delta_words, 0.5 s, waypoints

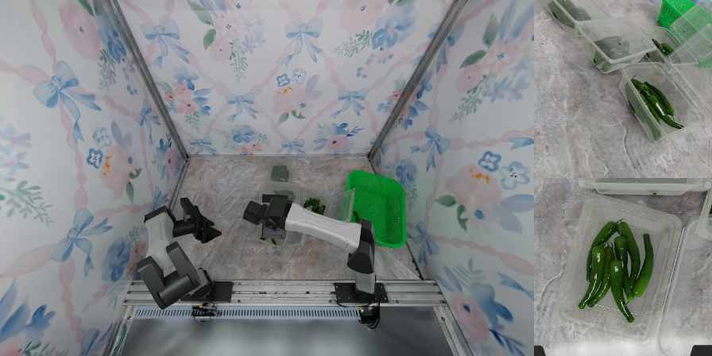R 21 735 290, 4 93 37, 100 -1 -7, 33. L -219 758 331, 80 41 44, 59 -39 -71, 74. Camera 886, 0 78 62, 100 1 0

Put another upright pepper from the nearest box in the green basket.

R left 1 down 101 away 46 tipnear 15 ccw 30 tipleft 3 open 1 L right 0 tipaway 0
